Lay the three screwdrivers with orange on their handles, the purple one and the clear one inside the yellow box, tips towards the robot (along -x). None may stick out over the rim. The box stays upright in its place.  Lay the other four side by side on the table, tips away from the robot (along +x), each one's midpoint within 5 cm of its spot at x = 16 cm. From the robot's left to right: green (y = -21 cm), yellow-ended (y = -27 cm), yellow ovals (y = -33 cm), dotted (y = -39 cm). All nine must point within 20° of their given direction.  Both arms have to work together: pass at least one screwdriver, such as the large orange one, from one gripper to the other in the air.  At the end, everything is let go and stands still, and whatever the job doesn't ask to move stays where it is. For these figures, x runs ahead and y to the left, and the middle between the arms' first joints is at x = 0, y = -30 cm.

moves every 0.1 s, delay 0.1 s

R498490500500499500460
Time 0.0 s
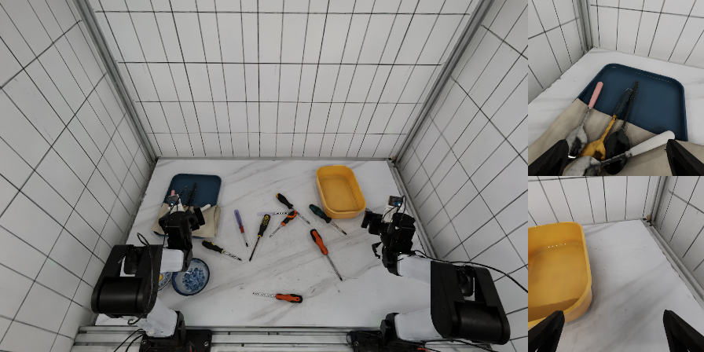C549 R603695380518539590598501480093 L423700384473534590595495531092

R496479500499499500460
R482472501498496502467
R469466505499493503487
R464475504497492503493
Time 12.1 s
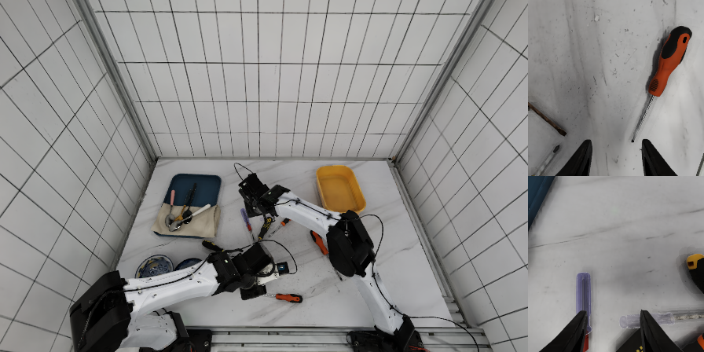C549 R488704391481583552595502531049 L496708322534592522523515404047

R467505493501496503500
R480510496
R490509499500500501500
R493502503501501502500
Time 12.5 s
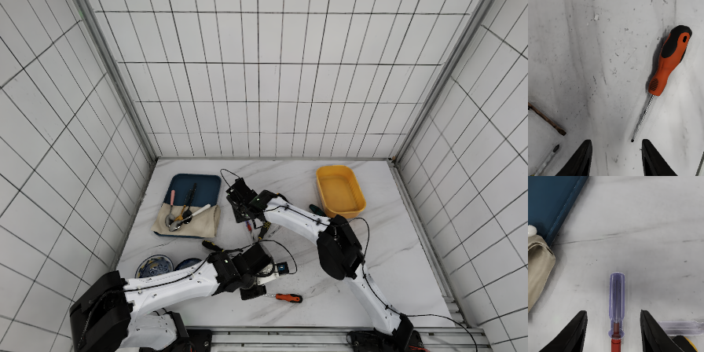C549 R479708387479584550593502537050 L496708322534592522523514404047

R494494506502501503500
R494491506502501503500
R493488506503501504500
R493484507503501505500
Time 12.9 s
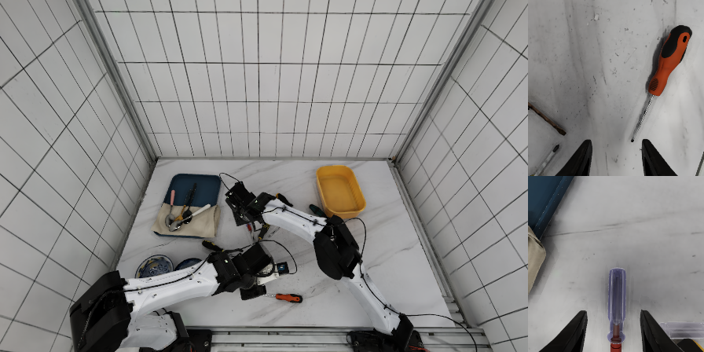C549 R479711386480585549593501537050 L496708322534592522523514404047

R493483507503501505500
R493483507503501505500
R495493506502501503500
R497504503
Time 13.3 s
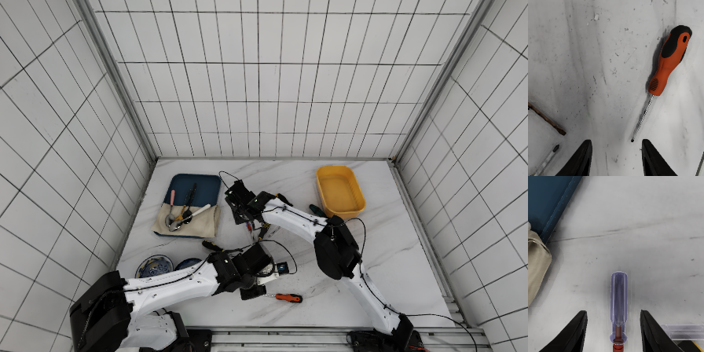C549 R478709387479584550593502536050 L496708322534592522523514404047

R500512501499501499500
R500515501
R501517500
R500513500499500499500
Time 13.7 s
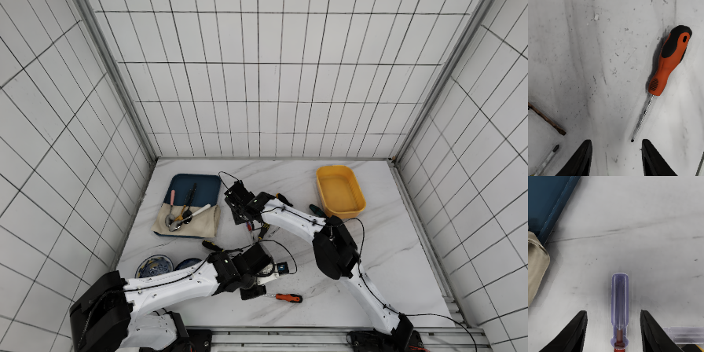C549 R478712387480585549593502536050 L496708322534592522523514404047

R500511501
R501513500499500498500
R501515500
R501512500
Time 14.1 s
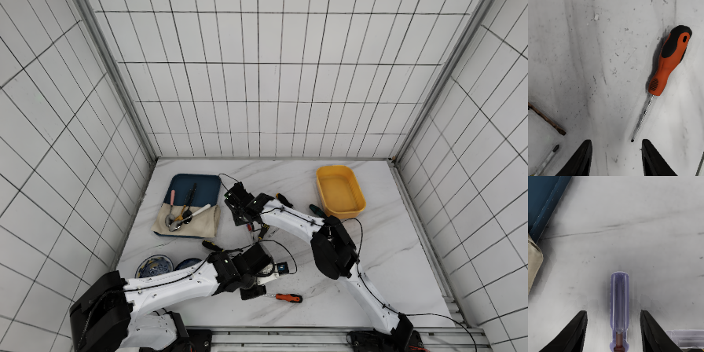C549 R478714387480585548593501536050 L496708322534592522523514404047

R500507501
R500503501
R500502501
R500503501
R500503501
R500502501
R500503501
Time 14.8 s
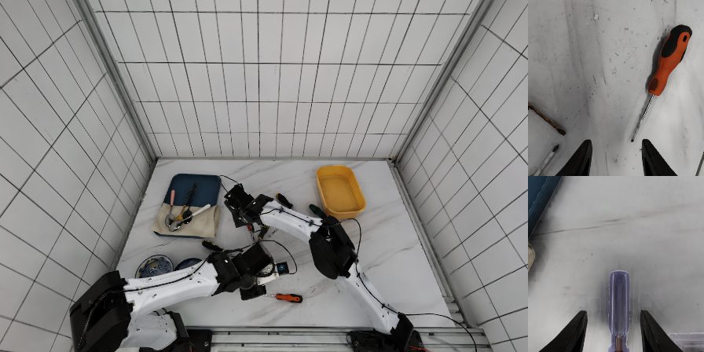C549 R478716387481586548593501536050 L496708322534592522523514404047

R501503500
R501503500
R502503500
R502502500
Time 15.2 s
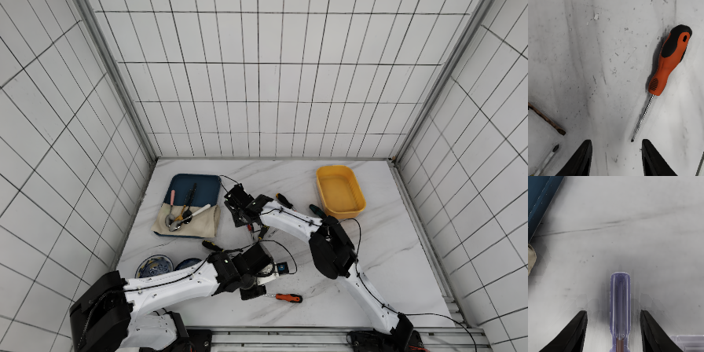C549 R478716387481585548593501536050 L496708322534592522523514404047

R502502500
hold
hold
R504511501499500498491
R506520502498501496491
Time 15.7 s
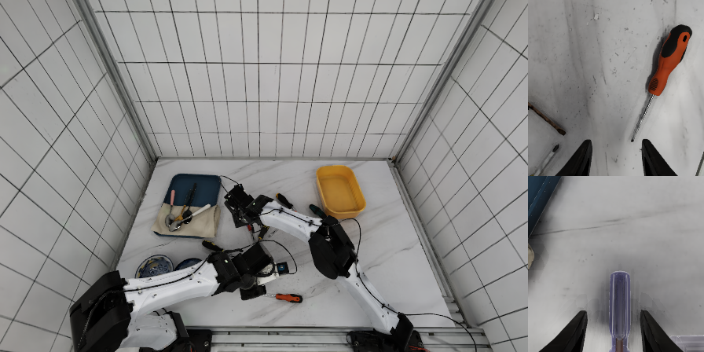C549 R478716387481586548593501536048 L496708322534592522523514404047

R506519502499501496494
R504512501
R503504501
R503504501
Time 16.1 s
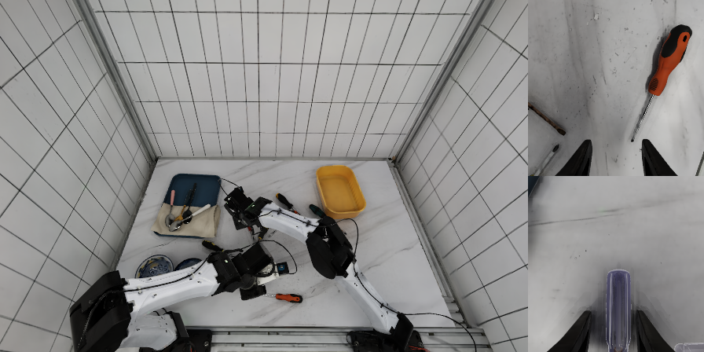C549 R478720387483586547594499535041 L496708322534592522523514404047

R504504501
R503504500
R502504500499500499495
R502504499499500499495
R502504499
R502504498
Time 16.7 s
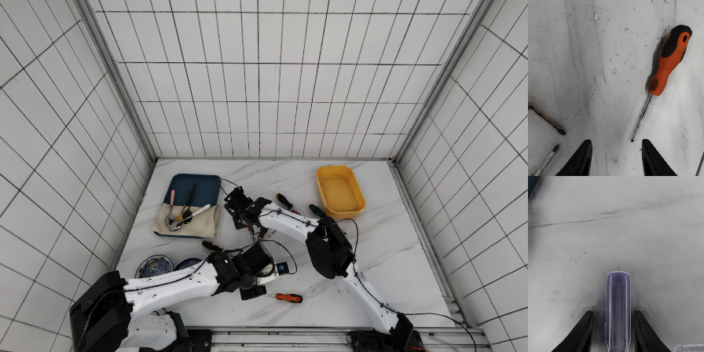C549 R478720388483586548594499535037 L496708322534592522523514404047

R502504498
R502504498
R502504498499500499463
R502504498499500499463
R502504498499500498480
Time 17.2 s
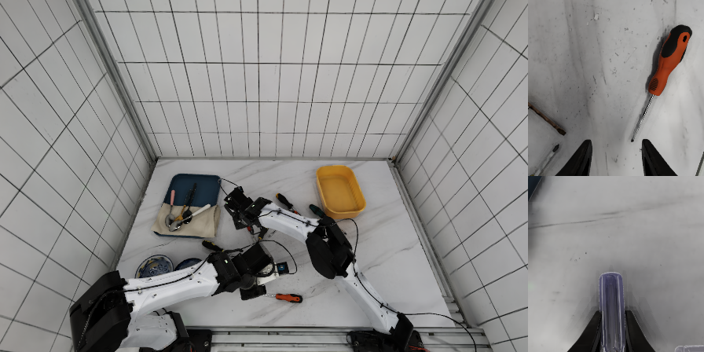C549 R478720388483586548594499535021 L496708322534592522523514404047

R502504498499500499480
R502504498499500499480
R502492499500500500490
R501480499501500501490
R500461501503500504490
R498441502505500506490
R510422510507501508490
R508423511508501509490
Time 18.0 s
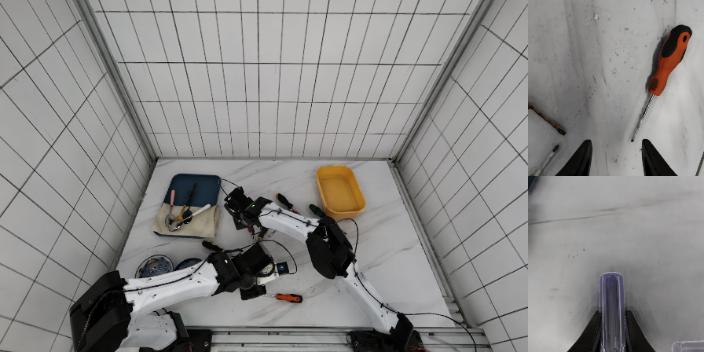C549 R480720387485587547594498535021 L496708322534592522523514404047

R502426514509501511490
R507416519511502513490
R503429514510501512490
R513430517509501512490
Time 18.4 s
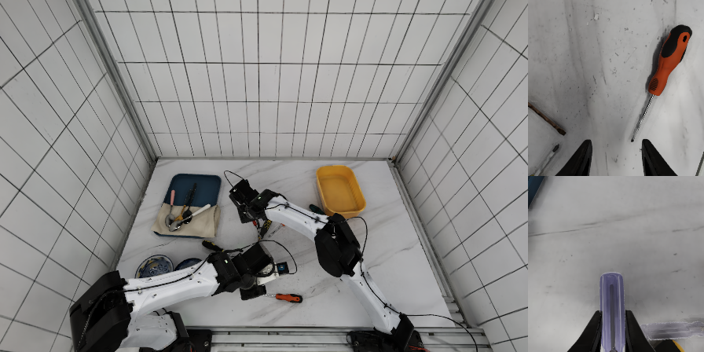C549 R485712389485586548594498533021 L496708322534592522523514404047

R520431521510502512490
R527432525510503512490
R518435524510502512490
R516436524511502513490
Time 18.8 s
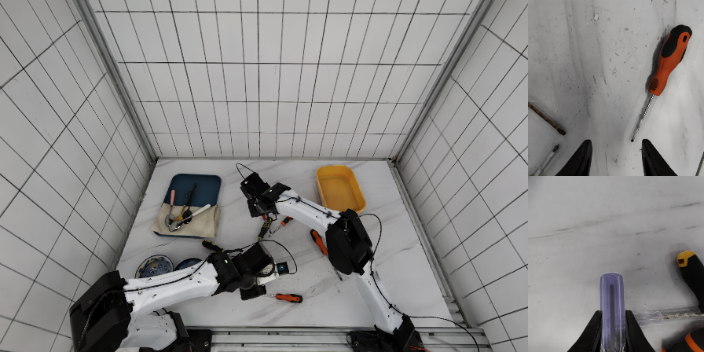C549 R496707393488587549596497529021 L496708322534592522523514404047

R517439523511501512490
R521440523511501512490
R512440520511500512490
R516440524512501512490
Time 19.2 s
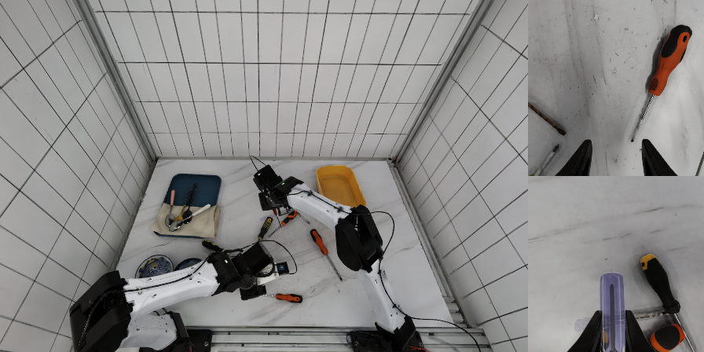C549 R506705398490587549597496525021 L496708322534592522523514404047

R519442525513502512490
R525444526512502511490
R516444522513501511490
R517443525513502511490
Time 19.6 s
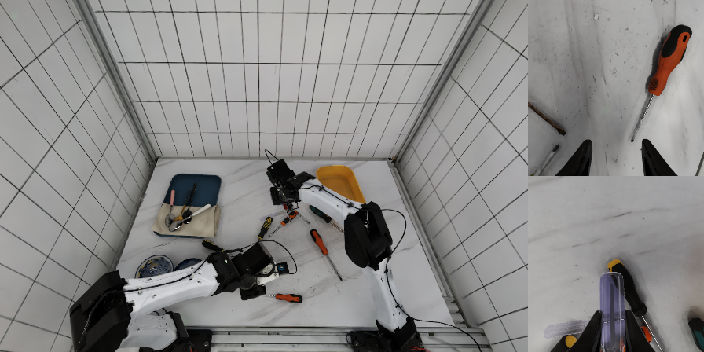C549 R516704403493587549598497521021 L496708322534592522523514404047

R519443525514502511490
R523443527514502511490
R514444522513500510490
R519443525514501510490
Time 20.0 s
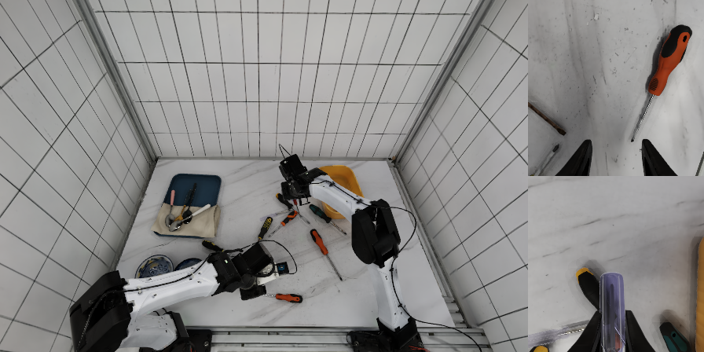C549 R527703407495586550599497516021 L496708322534592522523514404047

R520443526514501509490
R525442528515502509490
R515442524515501509490
R519441526515502509490
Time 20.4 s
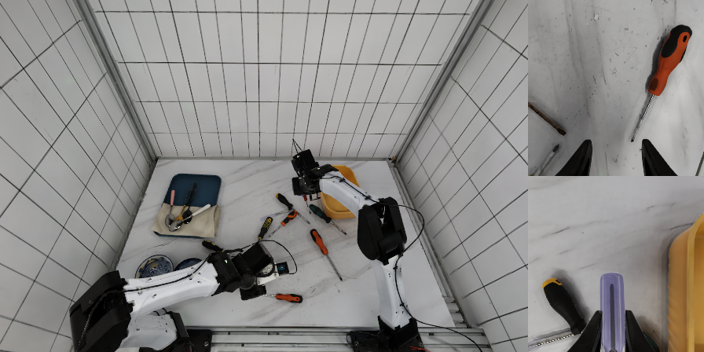C549 R537703412497586550599496512021 L496708322534592522523514404047

R521441527515502509490
R526440530516502508490
R516439527516500508490
R519439530517501507490
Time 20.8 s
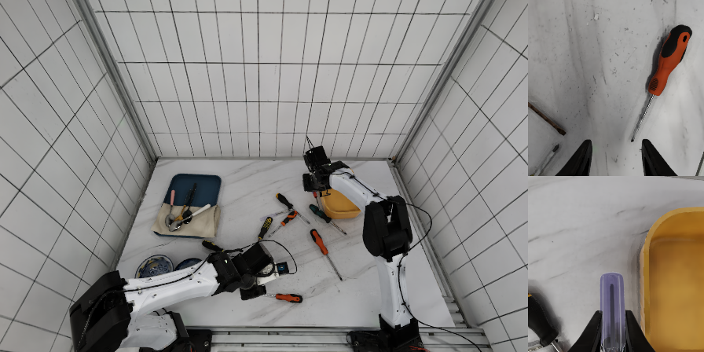C549 R548703416499586550600497507021 L496708322534592522523514404047

R521441531516501507490
R526444532516502507490
R516449527515500506490
R518459525513500505490
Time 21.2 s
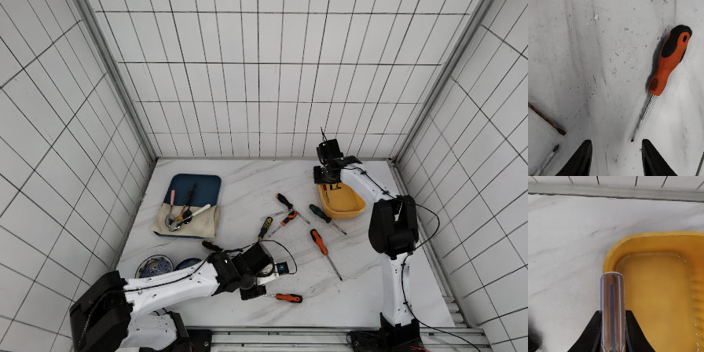C549 R558698422501584554600498502021 L496708322534592522523514404047

R514465524512500505490
R512466525512500505490
R510468524512499505490
R507467522512499504490
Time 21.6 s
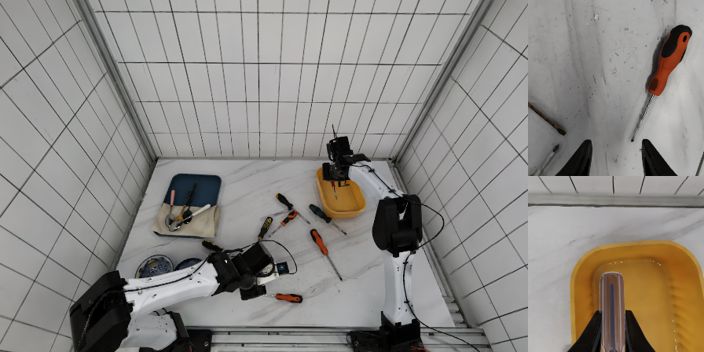C549 R566698425503584555600497499021 L496708322534592522523514404047

R503464520512499504490
R499465520513499505490
R496466519513498505490
R496469518513498505490
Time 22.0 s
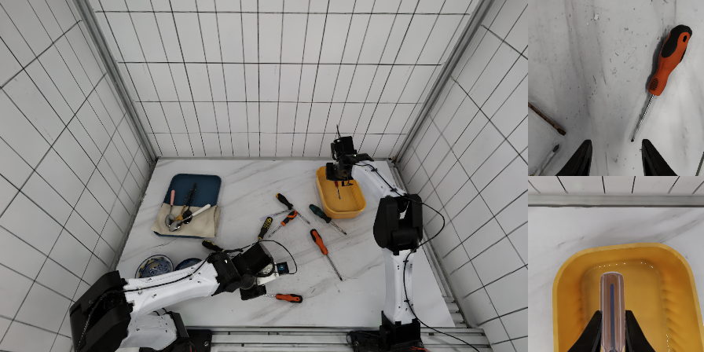C549 R570699426503584554600497498021 L496708322534592522523514404047

R497472518513498504490
R498475517512499504490
R499478516511499504490
R497476516511499504490
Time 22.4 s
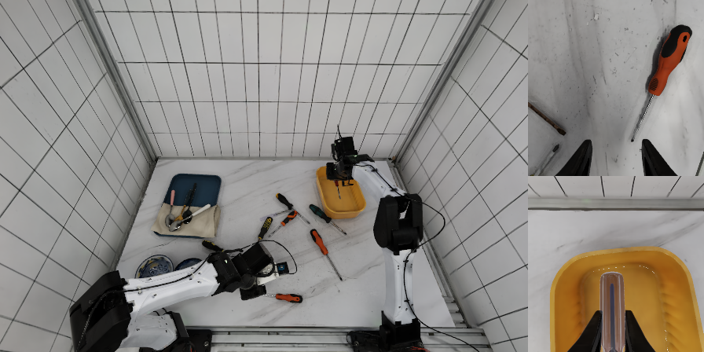C549 R571700427503583556600497498021 L496708322534592522523514404047

R496474515511498504490
R495471514511498504490
R494470514511498504490
R494470514511498504490
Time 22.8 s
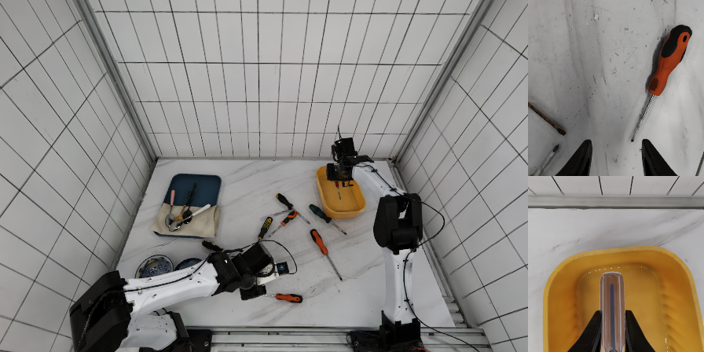C549 R571701428504583555600497498021 L496708322534592522523514404047

R494469514511499504490
R495471513510499504490
R497473510509499503490
R498475507507500503490
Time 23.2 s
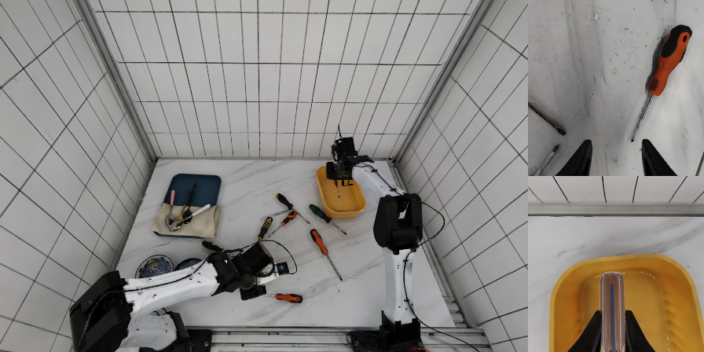C549 R570700430501581559600499499021 L496708322534592522523514404047

R499478505506500502490
R500481502504500501490
R500485501503500500490
R500492500
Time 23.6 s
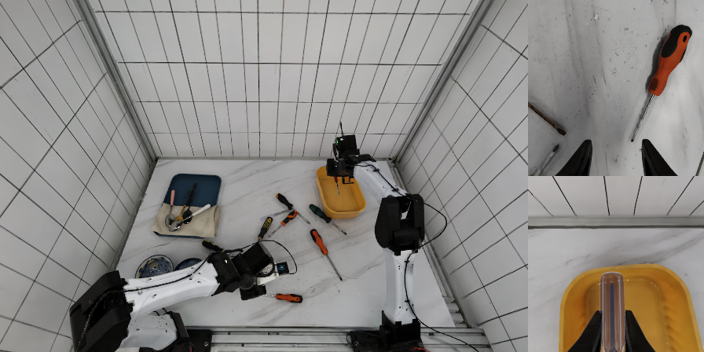C549 R570695431500578562600501500021 L496708322534592522523514404047

hold
hold
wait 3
R500502500
R500503500
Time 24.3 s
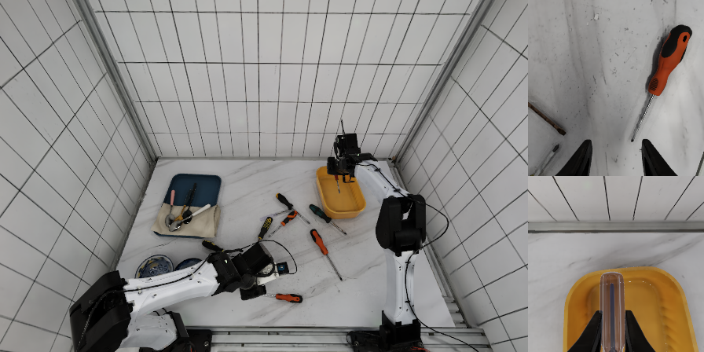C549 R570693432499577564600501500021 L496708322534592522523514404047

R500503500
R500504499
R500505499
R500505499
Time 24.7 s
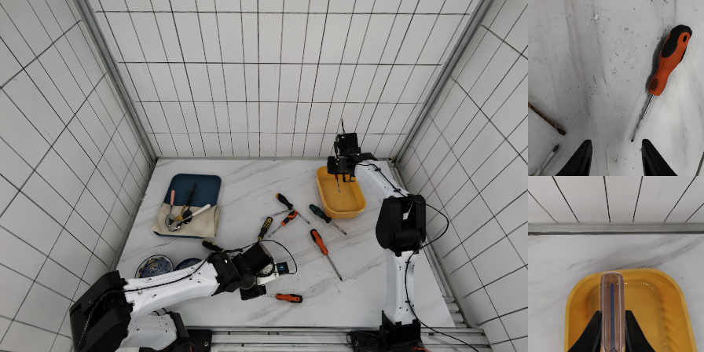C549 R570692432499577564600501500021 L496708322534592522523514404047

R500505499
R501520498496500500490
R500535498493500499490
R500538498493500499490
R500551497490500499490
R500556496489500499490
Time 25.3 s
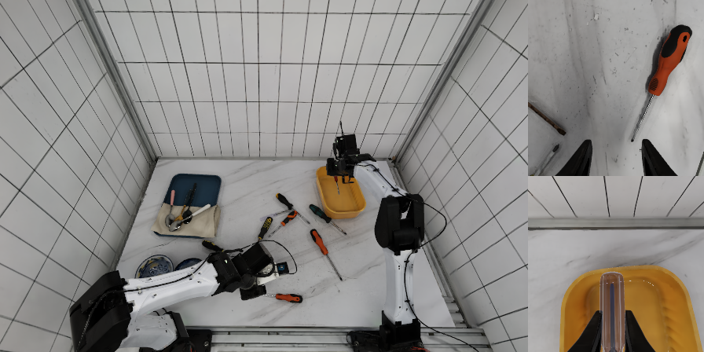C549 R570697432500579562600501500021 L496708322534592522523514404047

R500546496491500499490
R500546495491500499490
R501545495491500499490
R501546494491500499490
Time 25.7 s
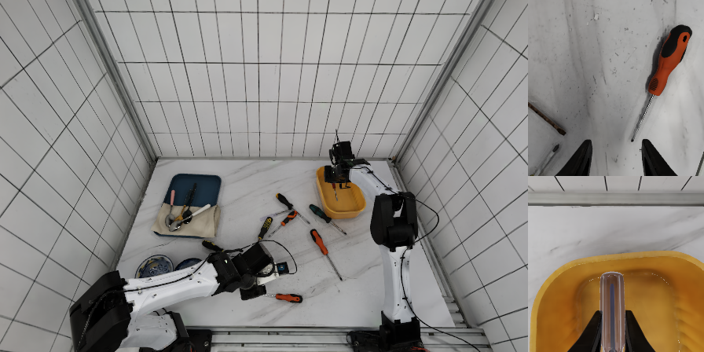C549 R570708431501583555600500500021 L496708322534592522523514404047

R501549493491500499490
R501537493493500499490
R501525495495500499490
R501517496496500500514
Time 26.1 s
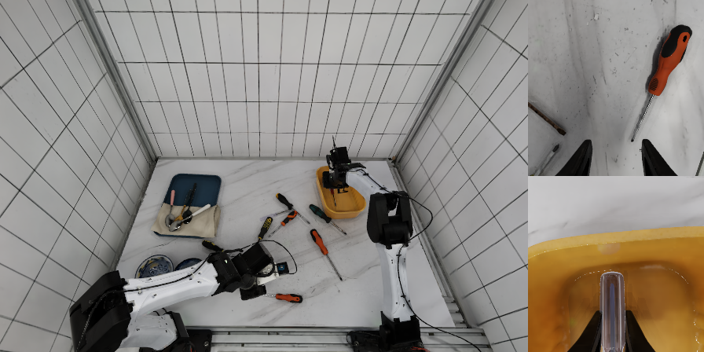C549 R570717430501586550600499500021 L496708322534592522523514404047

R501517496497500500508
R501516496497500500506
R501516496497500499500
R501516496497500499500
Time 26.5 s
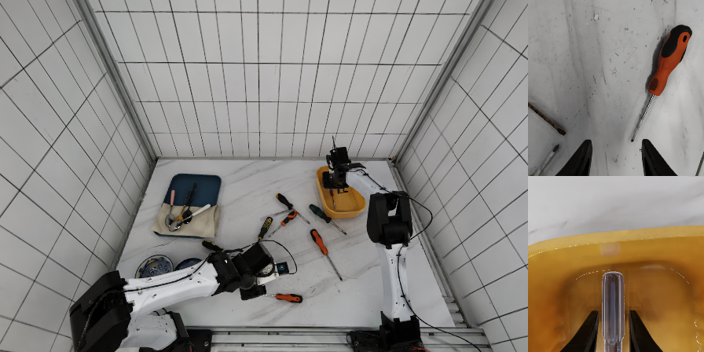C549 R570717430501586550600499500028 L496708322534592522523514404047

R501515496497500500500
R501510497
R500495498500500500500
R500485499501500500500
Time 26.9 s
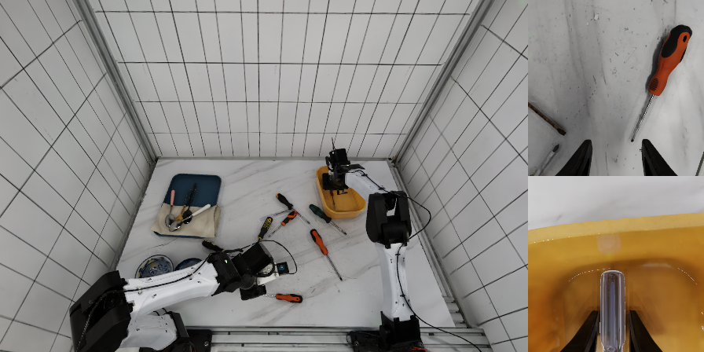C549 R570720429501587549600499500028 L496708322534592522523514404047

R500465500503500500500
R500445502506500501500
R497423501508502502500
R496425503509502502500
R493411503511503503500
R485425492507508505516
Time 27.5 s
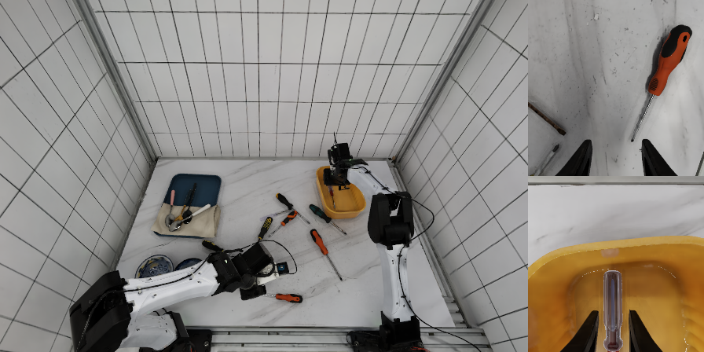C549 R570710430501586551600499499028 L496708322534592522523514404047

R475439479502513507516
R471453474499514508510
R467466470498515508500
R470474469497518507500
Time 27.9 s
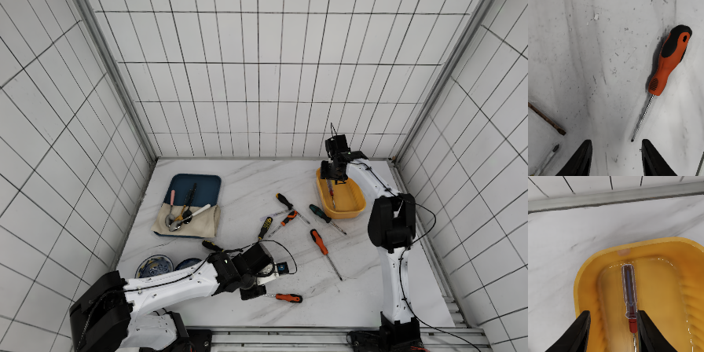C549 R563699426501586551599505490044 L496708322534592522523514404047

R476478469497519506500
R476484467497519505500
R475489465496520504500
R475490465496520504500
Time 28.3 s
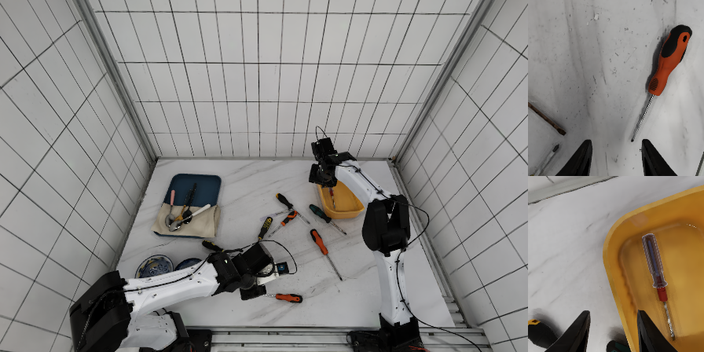C549 R553700418502589545596510475044 L496708322534592522523514404047

R473490466497521503500
R474492465498521502500
R475494465498521501500
R485492473499517501500
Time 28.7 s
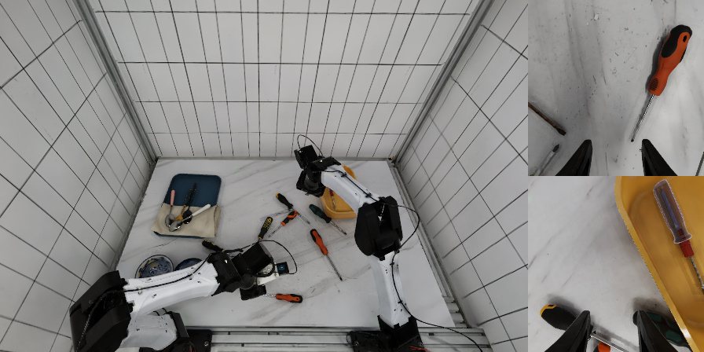C549 R542704409506592539591511459044 L496708322534592522523514404047

R486492474500517500500
R485496472499518499500
R481498468499519498500
R483498473499514497500
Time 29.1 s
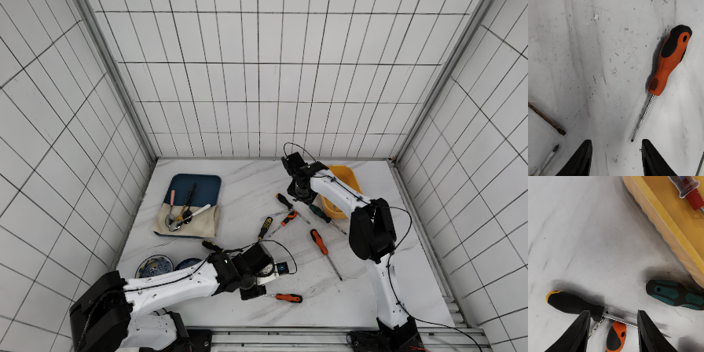C549 R535705401510593536583512446044 L496708322534592522523514404047

R485500475500513497500
R490503480500513496500
R492503481500513496500
R493502483500511495500
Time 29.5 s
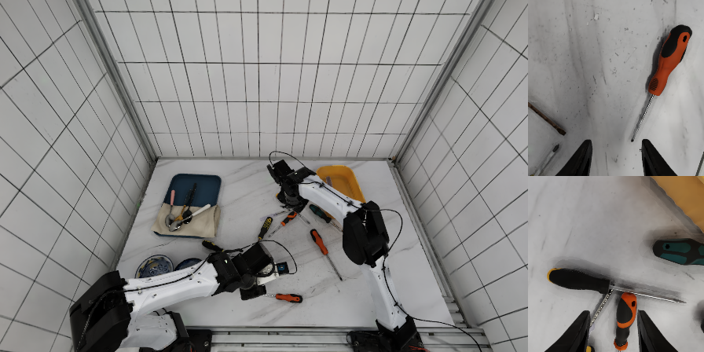C549 R527707394513593534577512438044 L496708322534592522523514404047

R493499485501509495500
R496495489502507496500
R499494491502507496500
R501494492501506496500
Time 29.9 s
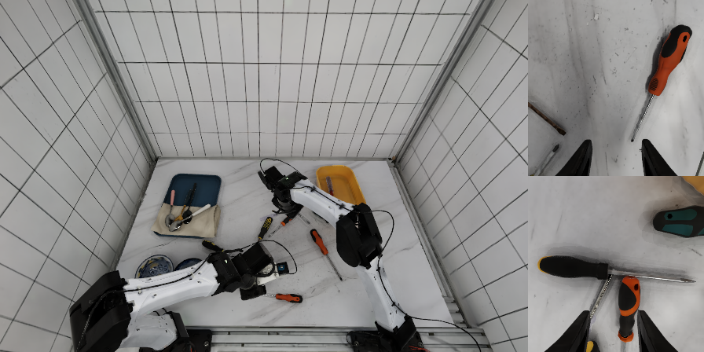C549 R523710391516593533573512432044 L496708322534592522523514404047

R500495492501505495500
R499495491501504495500
R498495490501504495500
R500494491501504495500
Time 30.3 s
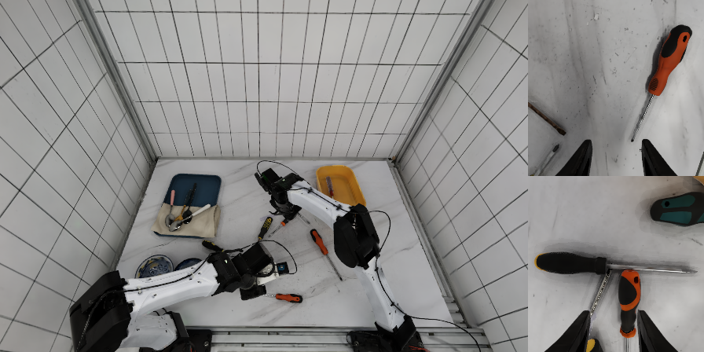C549 R521710389517593532570511429044 L496708322534592522523514404047

R502493494501503495500
R505492496501502495500
R506492497501501496500
R506492497501501496500
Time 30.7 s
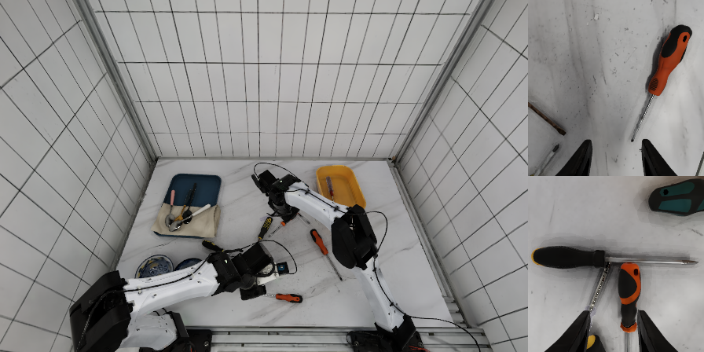C549 R520711388518593532569511428044 L496708322534592522523514404047

R506492497501501496500
R505492497501501496500
R502493498501500497500
R500494499
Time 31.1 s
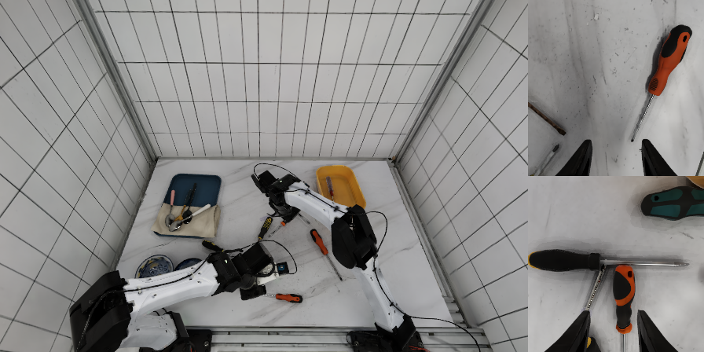C549 R522710387521592532568509427044 L496708322534592522523514404047

R500497500
hold
hold
hold
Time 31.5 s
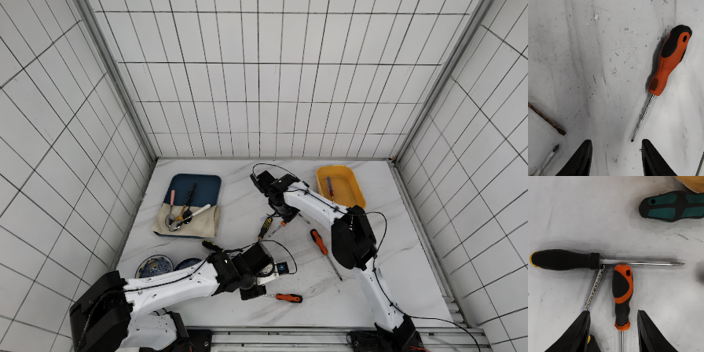C549 R522709387523592532569508428044 L496708322534592522523514404047

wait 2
R501513499498500499500
R502528498496500497500
R503538496494500495500
R505546495492500494500
R504536495494500495500
R502520498497500498500
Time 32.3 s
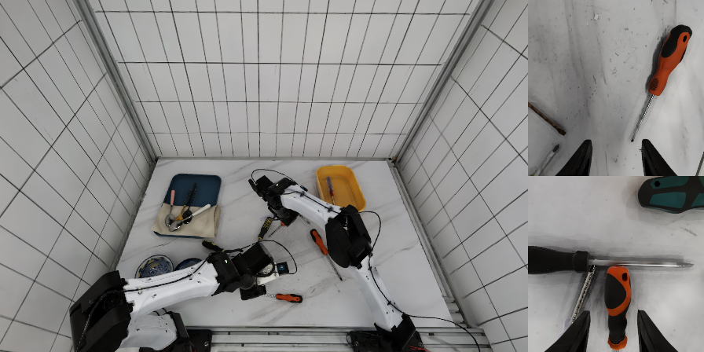C549 R523718386527592527569502427044 L496708322534592522523514404046

R501508500
R500505500
R501505500499500500495
R501505500499500500495
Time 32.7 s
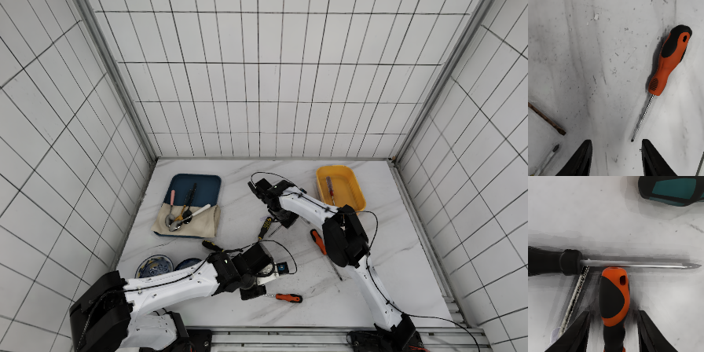C549 R523720386528592526569500427043 L496708322534592522523514404046

R501505499
R501505499
R501505499
R501505498
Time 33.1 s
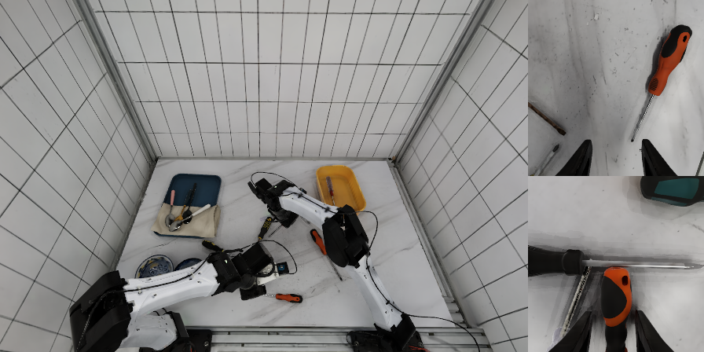C549 R522720386527592527569501427040 L496708322534592522523514404046

R501505498499500499460
R501505497499500499460
R501504498499500499480
R501503499499500499480
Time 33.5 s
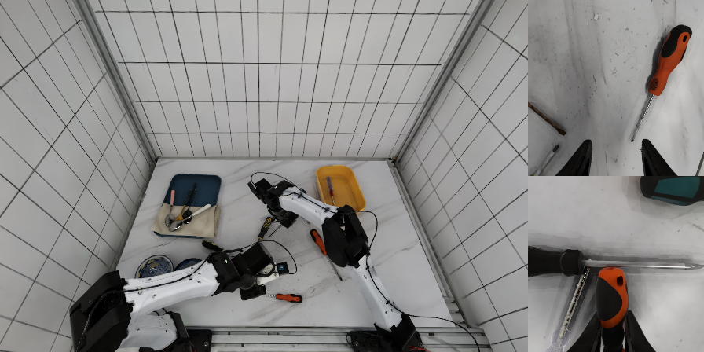C549 R523720386527592527569501427021 L496708322534592522523514404046

R501503499499500499480
R500493500501500501490 L505500499500502501500
R499482501503500503490 L511501498499504501500
R503469507504497505490 L518501496498507502500
R507457512505494506490 L525500494498510503500
R508451513505493507490 L524499495499510502500
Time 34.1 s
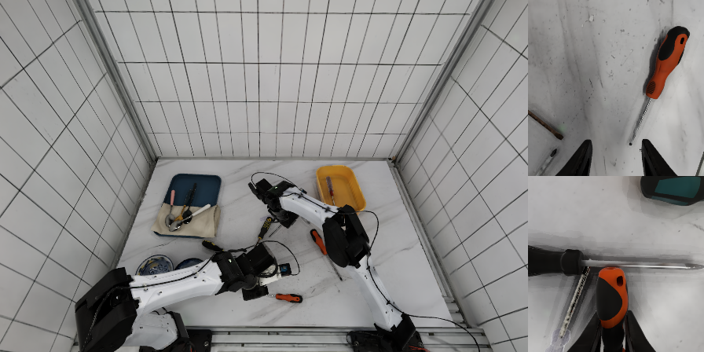C549 R523720386527592527570501428021 L498709321532592520520514403046

R515446522506488508490 L524499493498510502500
R520446526506484508490 L522501492497510503500
R521452526505482507490 L522501492497510503500
R522456528505479506490 L522501491497510503500
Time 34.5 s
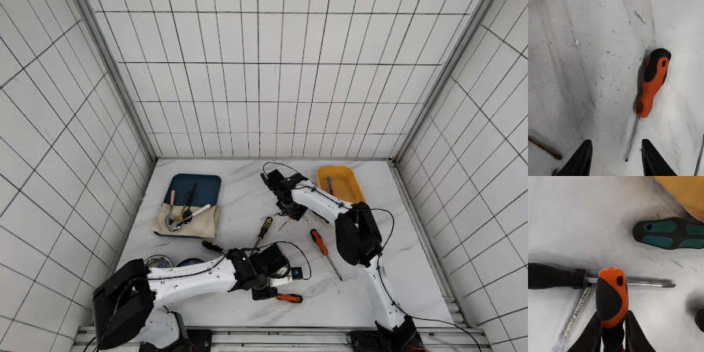C549 R531713390522593528575502434021 L506709320532593516511513402046

R522459529505476506490 L521502491497510503500
R516461524506477505490 L519502491497508503500
R518459526508476505490 L518502491497508503500
R519456528509474505490 L518502491497508503500
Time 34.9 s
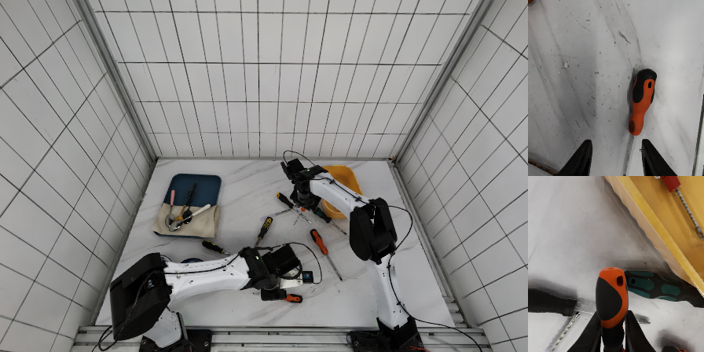C549 R541710397516594529585501448021 L512709318531594513503512401046

R514457526510477505490 L516502492497508503500
R515456528512476504490 L515503492497507503500
R518456529513475502490 L515503491496507503500
R513458525512478502490 L512503492497506503500
